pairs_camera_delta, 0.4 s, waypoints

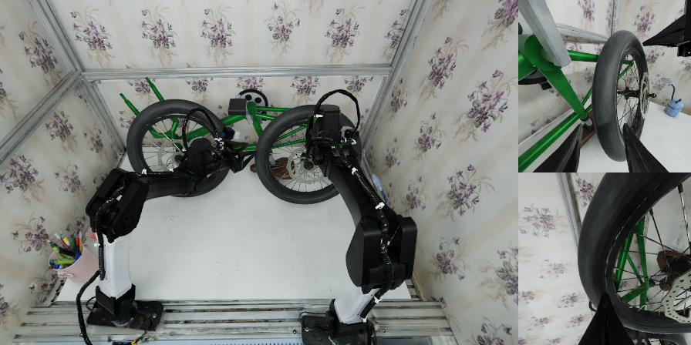R 177 -154 807, 6 -48 87, -7 87 49, 0. L -34 -79 882, 84 -37 39, 54 57 -62, 53. Camera 840, 0 -67 -74

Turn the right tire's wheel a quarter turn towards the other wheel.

R: position x=+1 y=+10 z=-7 rotation rx=-1.0 ry=+0.3 rz=-0.3 | L: grip=+1
